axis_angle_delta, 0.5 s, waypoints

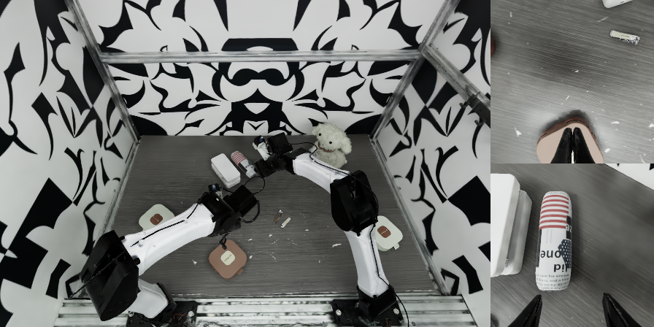R 519 -14 71, 48 38 -79, 60 -80 -2, 59. L 243 135 123, 40 11 -91, 28 -96 0, 0. Camera -122 67 885, 63 -1 -78, -1 -100 1

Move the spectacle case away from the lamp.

right position: 4.1 5.2 -0.1; rotation: 0.48 -0.87 -0.13 5.5; gripper: 6.3
left position: 0.0 0.0 0.0; rotation: 0.75 0.67 0.00 0.1
